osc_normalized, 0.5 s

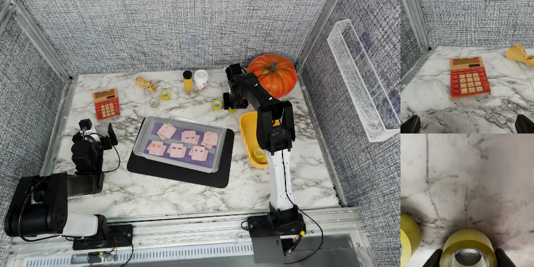R 512 -214 18, 24 0 -97, -1 -100 0, 48. L 377 337 118, 97 13 -21, 13 -99 -4, 93. Camera -87 -25 889, 47 -3 -88, -6 -100 0

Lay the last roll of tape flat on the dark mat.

[-0.003, -0.003, 0.076, 0.001, -0.003, 0.001, -0.30, 0.000, 0.000, 0.000, 0.000, 0.000, 0.000, -1.00]
